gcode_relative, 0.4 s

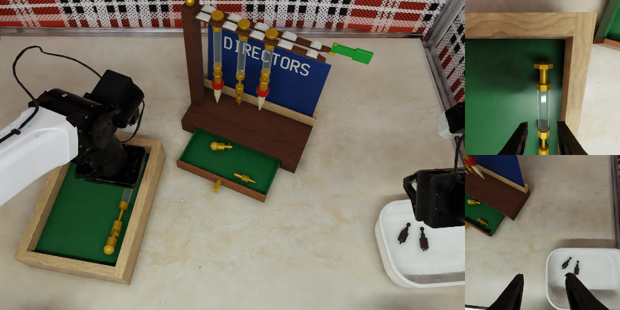R 214 -297 253, 60 7 -80, 8 -100 -3, 42. L 301 175 94, 11 -2 -99, -19 -98 0, 28. Camera -6 0 755, 47 -4 -88, -2 -100 3

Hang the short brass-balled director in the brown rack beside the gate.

T1 G91 G1 X0.0 Y0.0 Z0.0 A0.0 B0.0 C0.0 S41.7
T2 G91 G1 X1.1 Y-0.2 Z0.6 A0.0 B-0.2 C-0.2 S26.9
